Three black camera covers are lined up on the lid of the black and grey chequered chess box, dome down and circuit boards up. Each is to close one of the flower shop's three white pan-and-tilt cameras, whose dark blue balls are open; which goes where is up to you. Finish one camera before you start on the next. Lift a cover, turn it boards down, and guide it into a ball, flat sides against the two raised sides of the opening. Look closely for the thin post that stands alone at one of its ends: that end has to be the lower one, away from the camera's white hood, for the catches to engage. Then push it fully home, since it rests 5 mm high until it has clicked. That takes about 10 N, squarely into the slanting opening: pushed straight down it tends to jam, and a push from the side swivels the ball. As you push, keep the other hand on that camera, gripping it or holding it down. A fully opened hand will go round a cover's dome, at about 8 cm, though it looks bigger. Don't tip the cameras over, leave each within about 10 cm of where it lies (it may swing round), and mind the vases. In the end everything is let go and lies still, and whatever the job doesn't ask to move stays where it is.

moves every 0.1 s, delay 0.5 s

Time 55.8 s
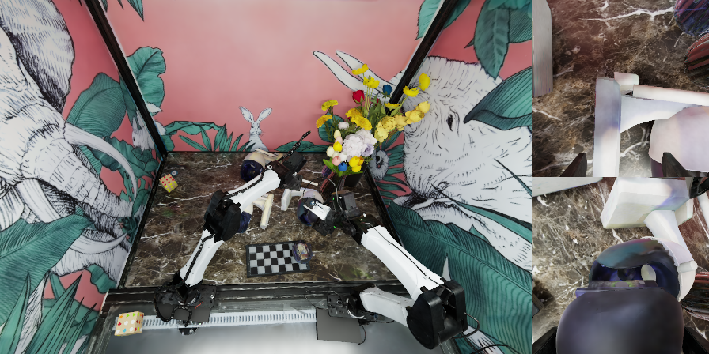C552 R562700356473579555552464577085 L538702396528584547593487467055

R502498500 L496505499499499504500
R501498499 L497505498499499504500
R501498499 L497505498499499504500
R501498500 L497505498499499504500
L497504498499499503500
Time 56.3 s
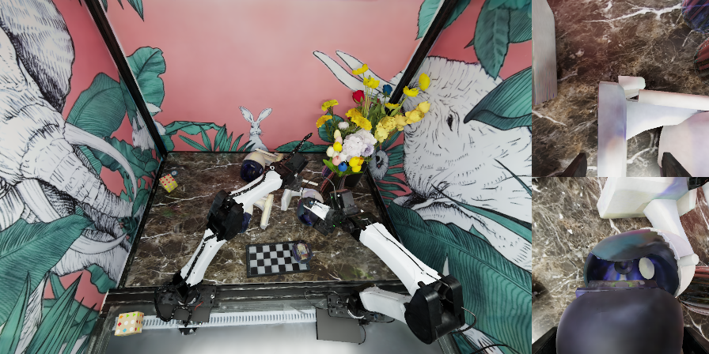C552 R563701357477581554551463578085 L538704397526584548593491465055

L498502499
hold
hold
hold
hold
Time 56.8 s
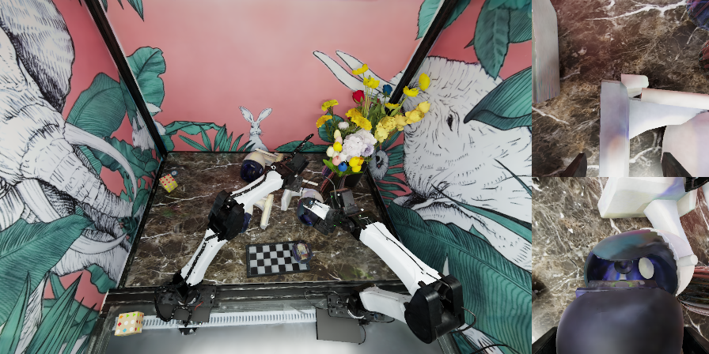C552 R563700357477581553550463578085 L538705397523585548594494466055

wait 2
R498514504501502501490 L502509510501500499500
R496526507501504501490 L503516518502499498500
R497528507500504501490 L503516519503499498500
R496529507500504501490 L504517518503499498500
R495522510502503501490 L504514519503500497500
R494515510503502501490 L503508517503500497500
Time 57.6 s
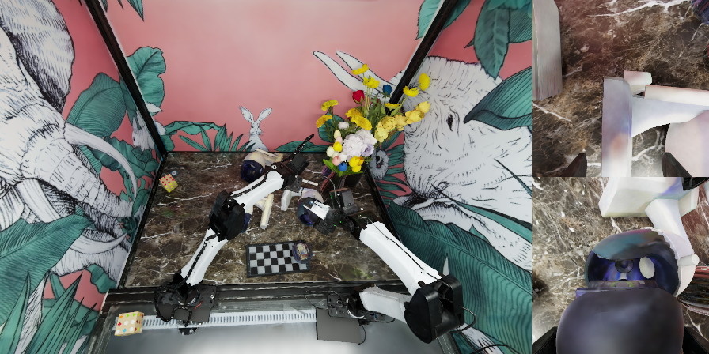C552 R563700357477582553550463579085 L537705397522585548594495466055

R495515508 L503508516503500498500
R495514507 L504506514502500498500
R497513504 L504501512503500498500
R497514503 L504501509501501497500
R497513502 L504502506500502497500
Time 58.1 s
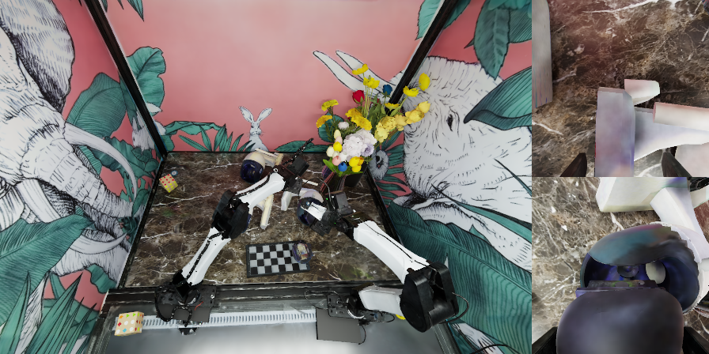C552 R562709360479582553552464577085 L539714401521585548594495467055

R498512501 L504501506500502497500
R498512500 L501502503500502499500
R498513500 L499503500500501501500
R498509500500500500490 L498504500499501501460
R498506500500499499490 L498503500499501501460
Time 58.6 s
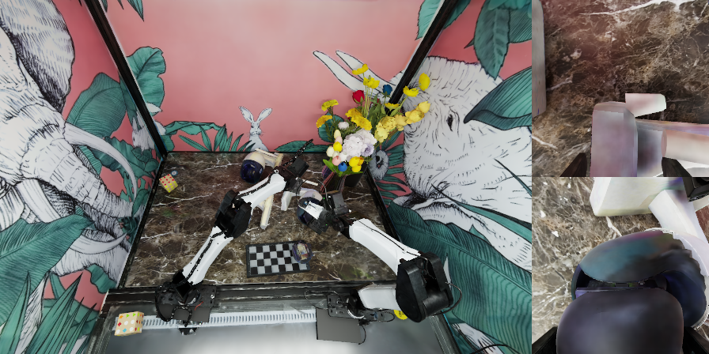C552 R561712363479581554552463577085 L540716403522585549594495467055

R498503499 L498503500499501501463
R498502499 L500503499499501500472
R498502499 L500503499499501500472
R498502499 L499503499499501500472
R498502499 L499503499
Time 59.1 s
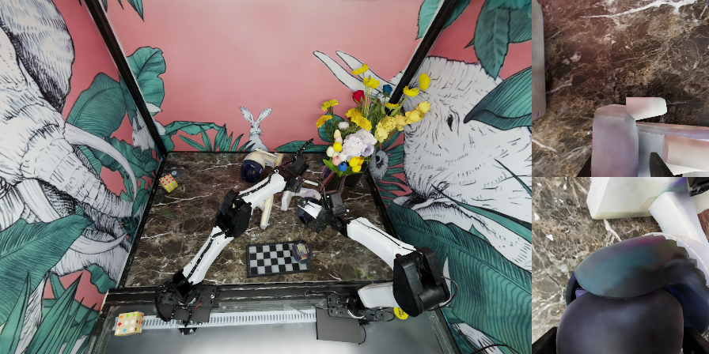C552 R561713364479581555552462576085 L540716404521584549594496467028

R498502499 L500503498
R498502499 L500503498
L500503499
L500503499
L499503499
L499503499
R500500503 L499503499
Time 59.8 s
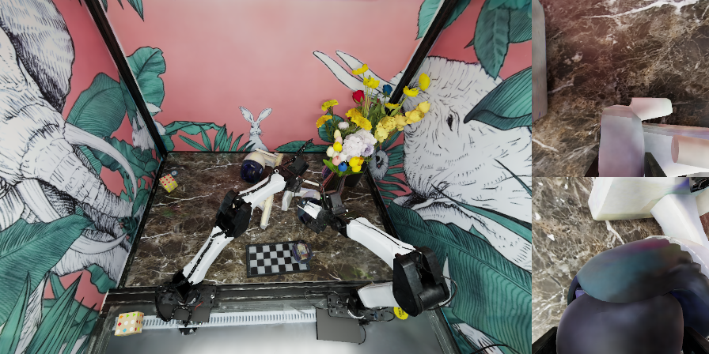C552 R560714364479581554552462577085 L540716404521584549594496467029

R500500507501500501490 L499503499
R500499509 L499503499
R497499509501499502490 L499503499
R495499508501499503490 L499503499
R495499509501499504490 L499503499
R496499510502499503490 L499503499
R497500508501499503490 L501504496498501500490
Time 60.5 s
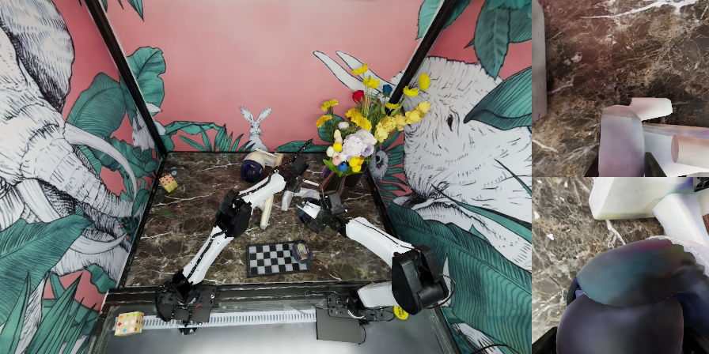C552 R560715365479582554551462577085 L540716404521584549594495467029

R497501507 L503504492497502500490
R497501504500499502490 L506505489497503500490
R498503503 L507505486496504500490
R498503503 L505505488496503500490
R498504502499500502490 L507506484495504500490
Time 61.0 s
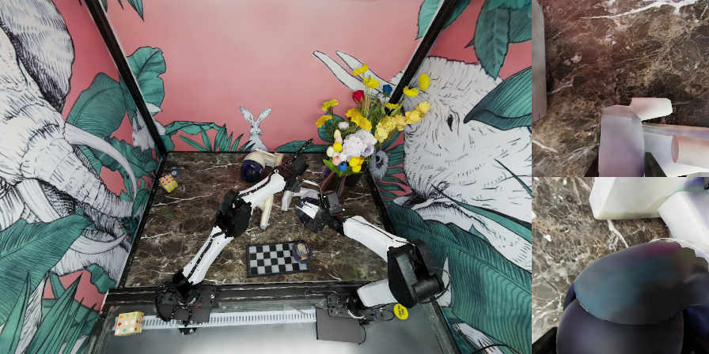C552 R559718366479582553551463577085 L540716404522584549594495467029

R499506501 L510507481494505500490
R499508501498500501490 L512507478493505500490
R499510500 L514508475492506500490
R499510500 L514508475492506500490
R500511500497499501490 L515508473491507500490
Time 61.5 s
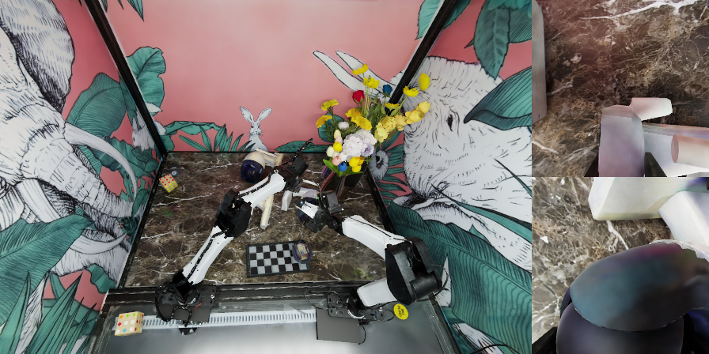C552 R559718367479582553551463578085 L540716404522584549594495466029

R500513499496499501490 L517508470491508500490
R500514498496499500490 L519508468490508500490
R500516498496499500490 L521509466490509499490
R500517498495499500490 L521509465489509499490
R500517498498500499490 L521509465490509499490
R500517498500502498490 L521509465490509499490
R500517497503503497490 L521509465490509499490
R500517497504504496490 L521509465489509499490
R500516496503502496490 L520511463488508500490
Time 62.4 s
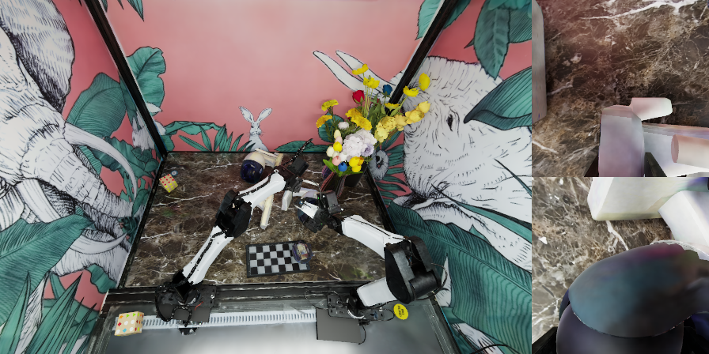C552 R559719367479582553551463577085 L540716404522584549594495466029

R501515496500501497490 L518513462488507500490
R501514495 L517515462487506500490
R501514495 L517516462487506500490
R501514495 L517516462487506500490
R501514495 L517516462487506500490
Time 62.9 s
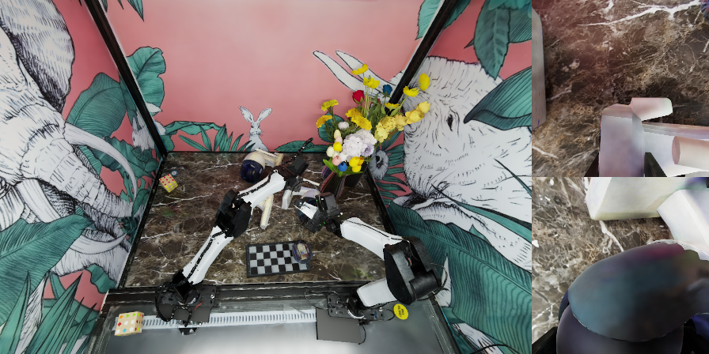C552 R559719368483579559554457573085 L541715405524583550593495464029

R501514495 L517516462487506500490
R500514495 L517516462487506500490
R501511496 L514512470490505500490
R500508496498499499490 L511510476492504500490
R500506497 L509508480493503500490
R500504497 L508506483494503500490
R500503497499500500490 L506505486495502501490
R500502497 L505504488496502500490
R500500498 L504503490496501500490
R500499498 L503502493497501500490
R500498498 L502501495498501500490
R500497498 L501500497
R500498498 L502500497
R500498498 L502500496
R500498498 L502500496
R500498498 L502500496
R500498498 L502500496
R500498499 L502500496
R500498499 L501500497
R500498499 L501499497
L501499498
L501499498
L501499498
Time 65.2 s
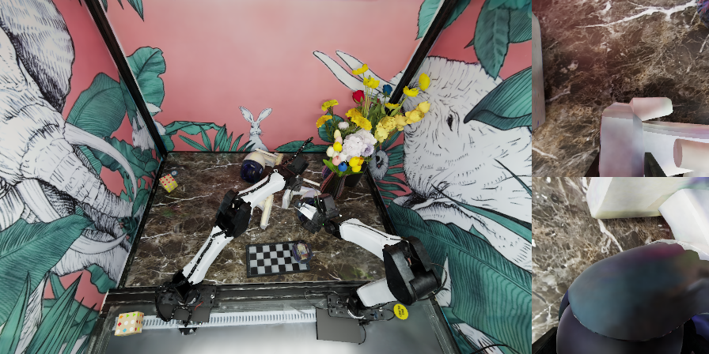C552 R559719367484579559553457573085 L541715405524583550593495463029

hold
hold
hold
hold
R500499501501500500514 L500499499501500500527
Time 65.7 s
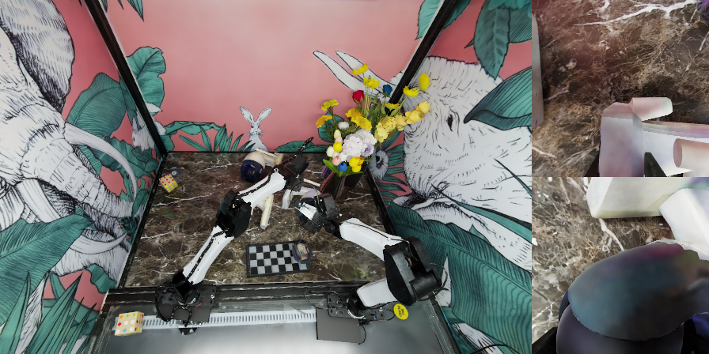C552 R559719367484580558553457573085 L541715405524584549593495463029

R500499501501500500510 L500499499501500500527
R500499501501500501509 L500499500501499500524
L500497503
L498495506502498499500
L498495506503498499500
R501502500 L498495506502498499500
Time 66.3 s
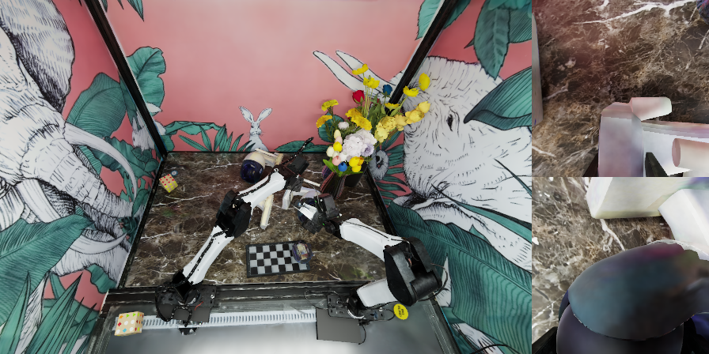C552 R559719367484580558553457573093 L542716403524585547592495462053

R503495493499500499500 L497488501
R505488486498501499500 L495480496500499499500
R507477478 L492469489
R509471472497501498500 L489457483
R507474468495503499492 L489450480502499497539
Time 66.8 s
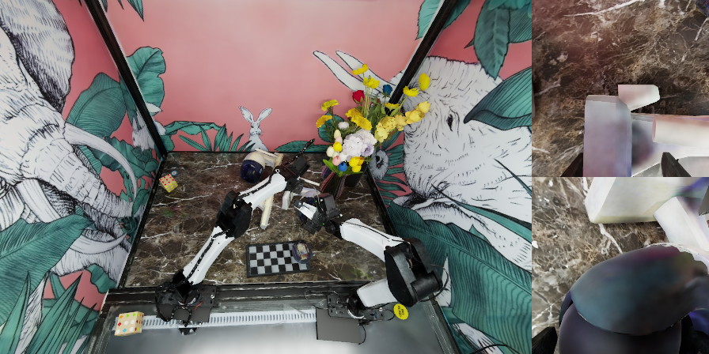C552 R559718367483579559553457573093 L542716402525585546592494461054

R505477467494506501492 L491448481503499495539
R502483467492511503495 L494455481504500493521
R501487467492514504500 L497463483505500492500
R499490467491517506500 L499469486505500490500
R499492467491519507500 L503468489507500488500
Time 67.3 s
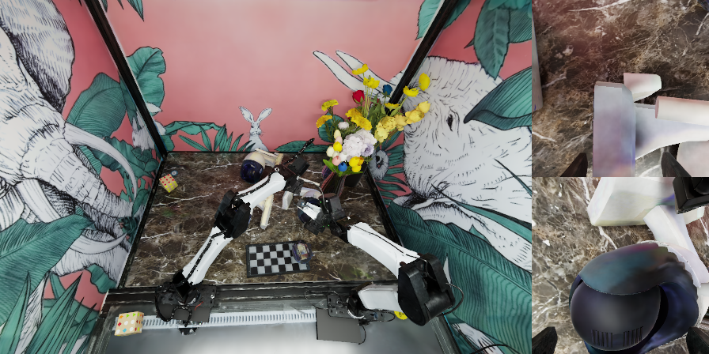C552 R560708361481577561553456572091 L540710399524586546592495462072

R498494467491521509500 L506466491508501485500
R498495468492522509500 L507465491509502483500
R498497468492523509500 L509464491510502481500
R498499469492524509500 L510465492511502480500
R498501469492524509500 L511465492511503479500
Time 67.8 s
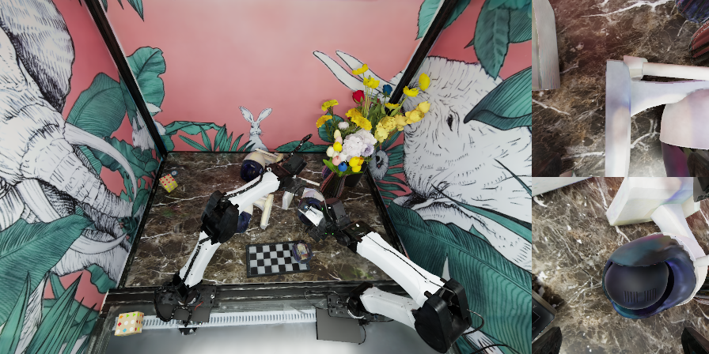C552 R557701350481578559562463569086 L536701392527584548592492462092

R498502470493524509500 L511466493512503479500
R499503470493524509500 L510465492512504478500
R500505471494524508500 L510465492513504478500
R505505481495519504500 L511467496511503482500
R507506483496518503500 L511466497511503482500
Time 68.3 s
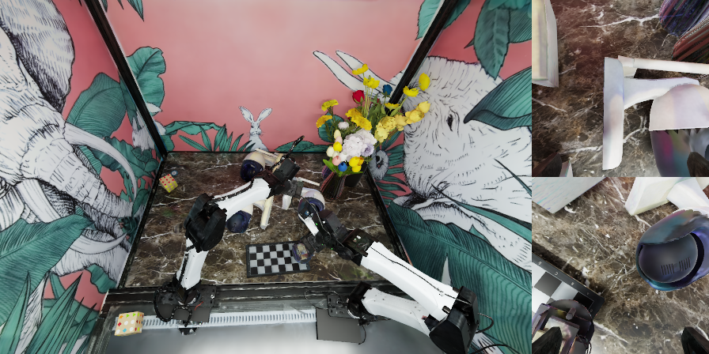C552 R552700336481581555579480558086 L534696387539575554590482460092

R508507485497517501500 L510468496510503483500
R506507483498515501500 L507472493509504484500
R508507488498512499500 L508473495508503487500
R511507492499511498500 L509472496508503487500
R511508493500510498500 L507474496507503488500
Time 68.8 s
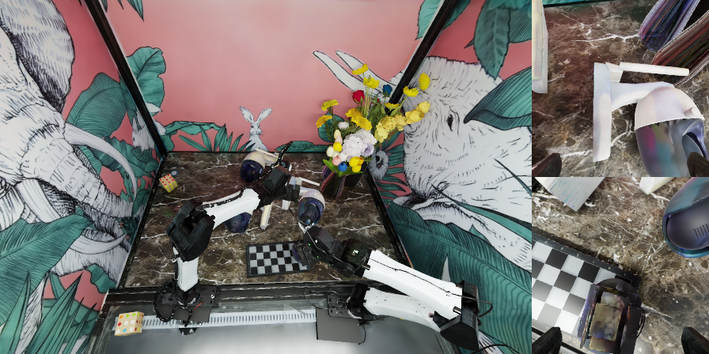C552 R547700325480583552590495543086 L533692384551562560586472456092

R510508492500509497500 L506476494506503489500
R510508492500508497500 L506476494506503489500
R511508494500508496500 L506475495506503489500
R511508494500508496500 L505476494506503490500
R511508495500507496500 L506477495506503490500
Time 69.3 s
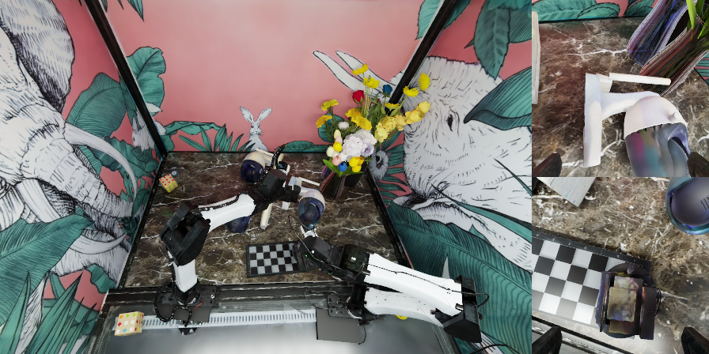C552 R545701319480584551594502534086 L533690382557553563582467454092

R512507497501506495500 L506478496505503492500
R512507500501505494500 L506479497505503493500
R512506502502504494500 L506480497504503494500
R512506502502503493500 L506481497504503494500
R512506502502503493500 L505482497503503495500
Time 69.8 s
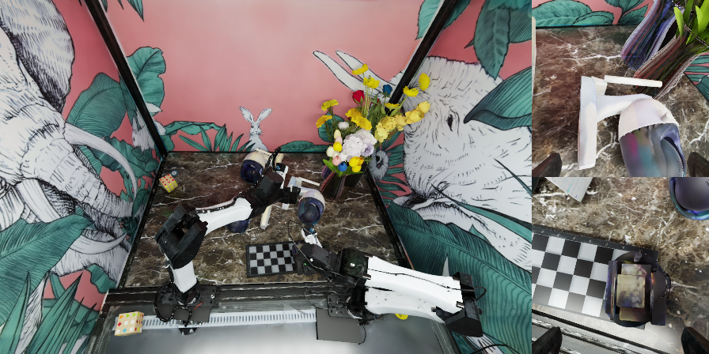C552 R544702315480584550595506529086 L533689381560548564580463452092

R512506502502503493500 L505485497503502495500
R510505502502502494500 L503490498502502497500
R507504501501501495500 L502496499
R504502501
L500503500
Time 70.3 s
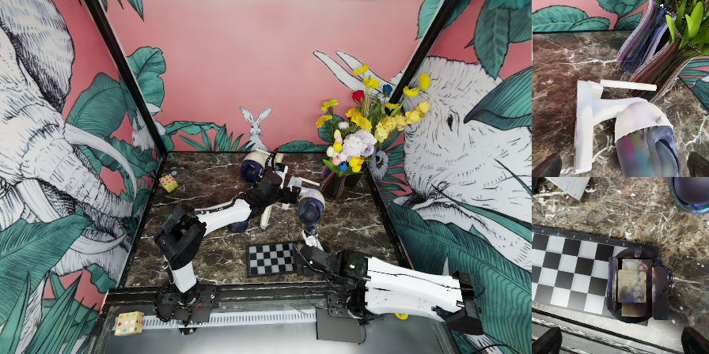C552 R545702315481584550596506527086 L534686380563544564578462450092

L499503501
L499503501
L499503501
L499503501
L499503501
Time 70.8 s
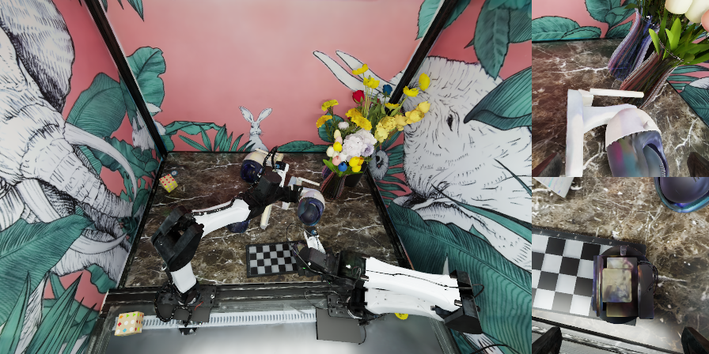C552 R548704315486584552597500525086 L535683380565541564575460448092

L499503501
L499502500
L500502500
L500502500
L500502500
L500502500
L500502500
L500502500
L499502501
L499502501
R495513506
R492526512499498501500 L500502500
R491528512
R491527513499497502500
R487520514501497504500
R488520515501498504500
R490518513501498503500
R491512509501498503500
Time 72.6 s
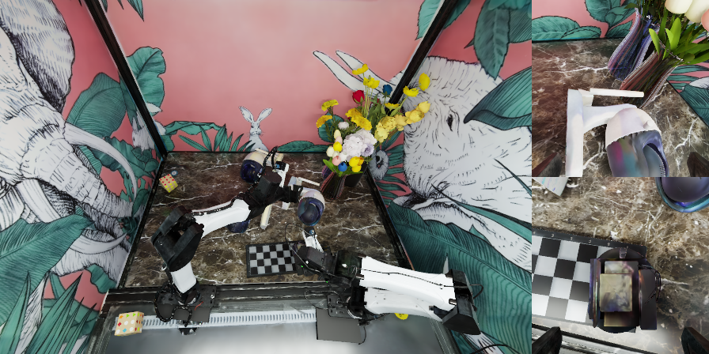C552 R548710318489585551597498524086 L535683380565541564575460448092

R492509508501498503500
R493508507501498503500
R495510506
R496511505
R496508504
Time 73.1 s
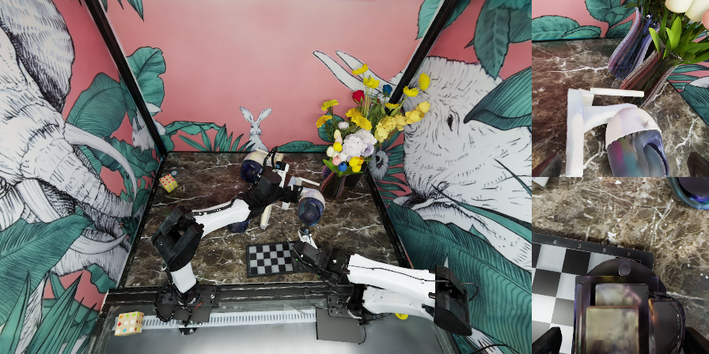C552 R546718322488585551597498526086 L535683380565541564576460448092

R499506502500501501500
R503504500500502500500
R504503500
R503503500
R503503500
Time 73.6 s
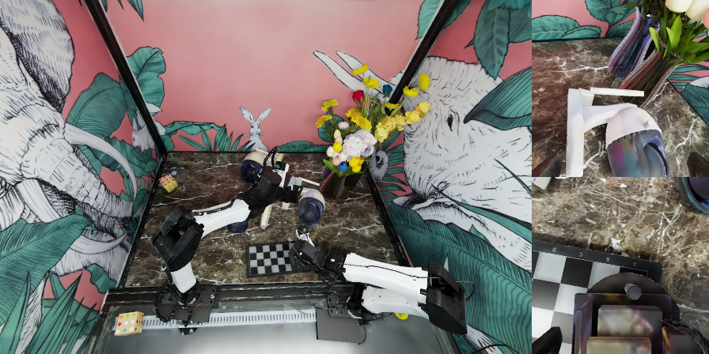C552 R545720324486585551596499527086 L535683380565541564576460448092

R503503500
R504503500
R503503500
R503503500
R502502500
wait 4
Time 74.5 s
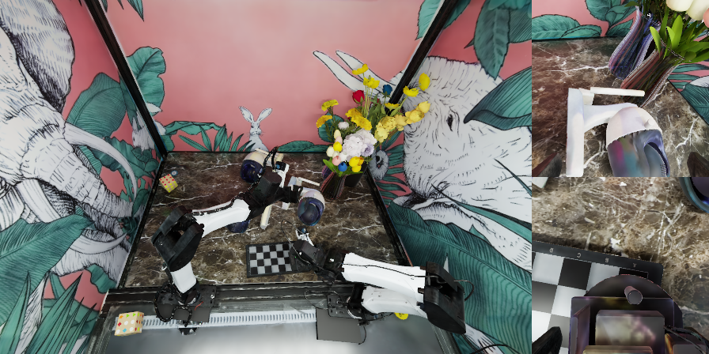C552 R545721324487585551596499527086 L535683380565541564576460448092

R500500501501500500460
R500500501500500500460
R500500500500500500460
R499500500500500500460
R499500500500500500460
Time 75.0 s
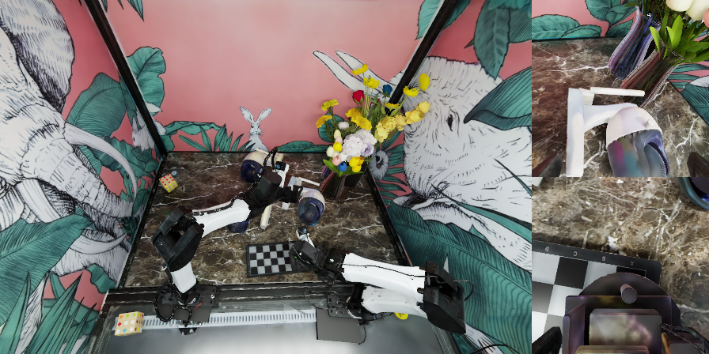C552 R545721324487585551597499526086 L535683380565541564576460448092

R500488500 L500493494502500497500
R500476500 L500487488504501494500
R499465501498502503490 L498480482507502491500
R495456503496505509490 L498469476509503488500
R493454504493508515490 L498454475512504484500
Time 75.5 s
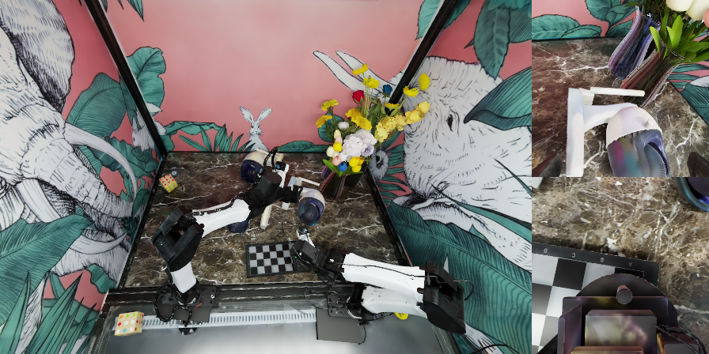C552 R545721325487585552597499526069 L535684380565541564576460448092

R494458502490509517490 L498447475513504481500
R493461500487509519490 L496449473513504481500
R491461499486508522490 L495452471512505481500
R489460499486508524490 L493454469512506480500
R488458499486507525490 L492453468512507479500
R487456498487506526490 L490454465511507479500
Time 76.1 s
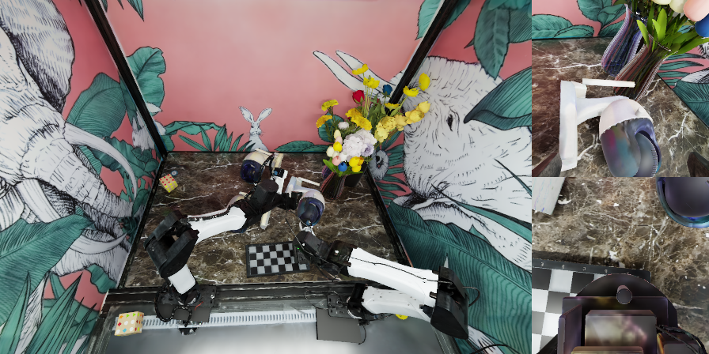C552 R545709327485586549598508517069 L533681372570533563571459443092

R486455498487505527490 L490453464511508479500
R486453498488505528490 L488455462511509479500
R486451498488504529490 L487458462511509479500
R486447497489503529490 L486463460510510481500
R485444497490502530490 L486465459510511481500
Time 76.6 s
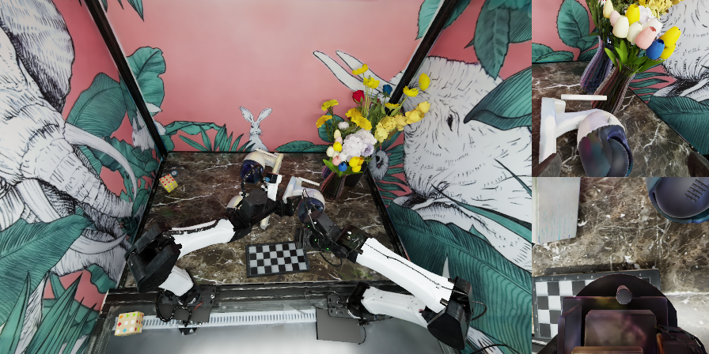C552 R544699330472588540595530500069 L531672363577515562561455435092

R484441495491500530490 L486468459510512483500
R483439495491499531490 L486472459510512484500
R484452493494497524490 L490477470508509487500
R483454492495495523490 L492481471507509489500
R484457491495493521490 L493483473507508490500
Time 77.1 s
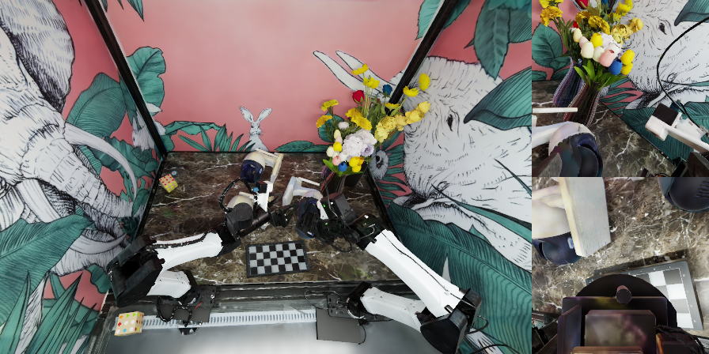C552 R542683334451581532580557480069 L526663348584493554545453424092

R485454493496494521490 L492486472506509491500
R488460493498494517490 L492486478506507493500
R488464491499493515490 L493486481505506493500
R489467491499493514490 L494488482505506494500
R490467493500494513490 L494491482505506495500
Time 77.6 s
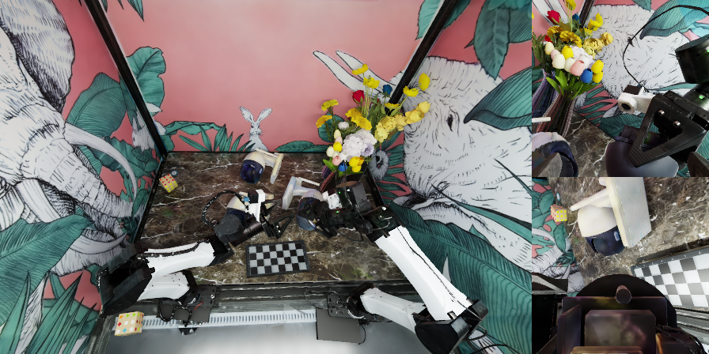C552 R539670335432568527562573471069 L524659338587480545532455417092

R491468493501494513490 L494492484504505495500
R491469492501494512490 L494490484504504495500
R492470493501494511490 L495490485504504495500
R492470494502494510490 L494491486504504495500
R492471494502494510490 L494492487504504496500
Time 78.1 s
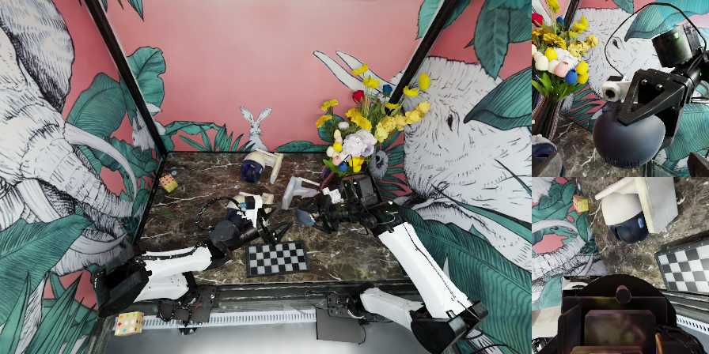C552 R538662335424560524553579468069 L523658334588475540526456414092

R493474492502494509490 L494492488504504496500
R494477492502495508490 L495491489504503496500
R495479493503495507490 L496491490503503496500
R495480493503495507490 L496492491503502497500
R495480493503495506490 L496493492503502497500
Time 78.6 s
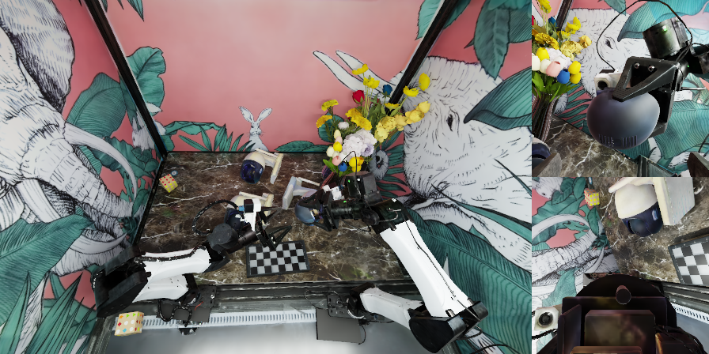C552 R536657335419555522547582467069 L522658331589473537523457413092

R495481493503495506490 L496493493502502497500
R495481493503496506490 L496494494502502498500
R496484494503496505490 L498495496
R497489496503497503490 L499498497
R498492497502498502490
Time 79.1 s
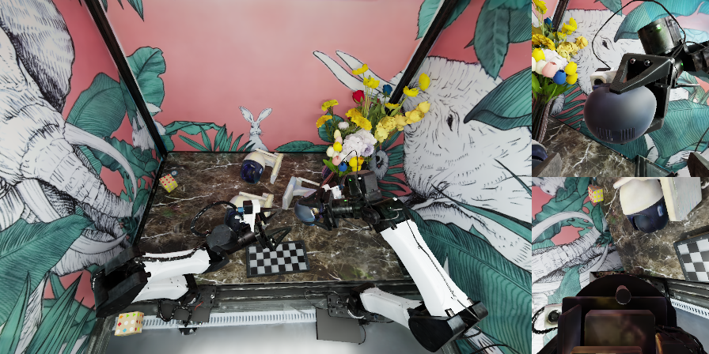C552 R536656335418553521545583466069 L522658330589471535521458412092

R499496498 L501502500
hold
hold
L500502501
hold
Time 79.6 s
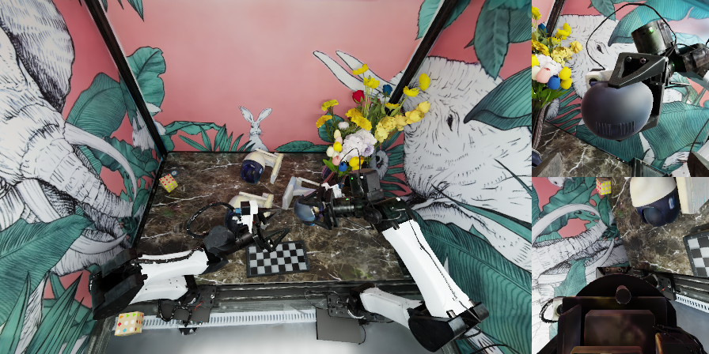C552 R535652334415549519542585469069 L521655328589468533519460410092

hold
hold
hold
hold
hold
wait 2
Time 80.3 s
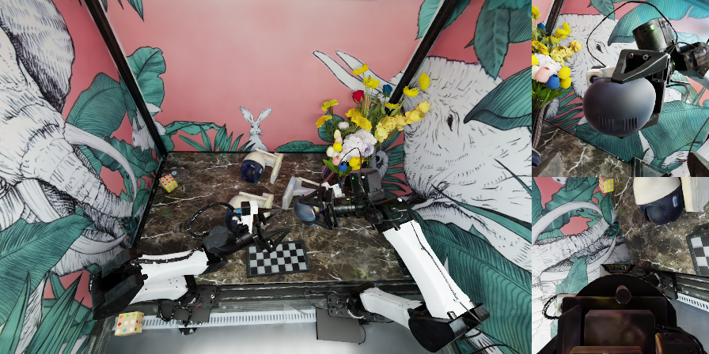C552 R535651333414548518542586470069 L521656328589469533518460410092

hold
L513496508498497501500
L524491514497495501500
L527488517497493501500
L526484518498493500500
L521485516499494499500
L520487515500495499500
L517490512500496500500
L514490510500497499500
L512489509
